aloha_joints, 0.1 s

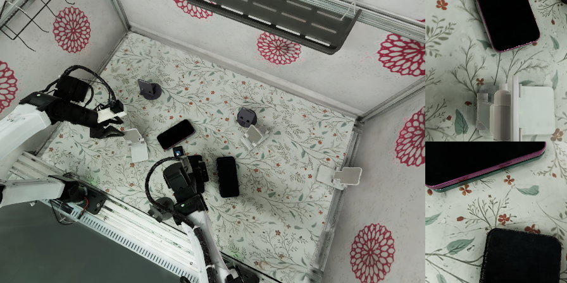R joints 52 88 45 -10 9 10, 255 -21 84, 52 38 -77, 62 -78 3, 92. L joints 8 80 54 -51 32 53, 274 251 127, 25 -51 -82, -77 -62 14, 47. Camera 161 -170 853, 27 13 -95, 43 -90 0
[0.137, 1.400, 0.939, -0.896, 0.564, 0.919, 0.50, 0.900, 1.535, 0.789, -0.182, 0.158, 0.176, 0.99]

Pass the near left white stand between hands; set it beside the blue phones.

[0.131, 1.405, 0.926, -0.915, 0.594, 0.916, 0.49, 0.900, 1.510, 0.791, -0.115, 0.178, 0.195, 1.00]
